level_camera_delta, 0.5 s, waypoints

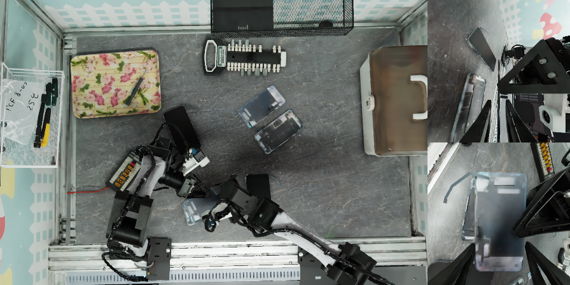R 27 1363 -43, -49 86 12, -44 -36 83, 77. L -23 1363 -28, 87 30 -40, 18 -93 -32, 22. Camera 1457, 0 100 9, 100 0 0

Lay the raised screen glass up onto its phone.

R500500500500501500516 L500500500500500500478
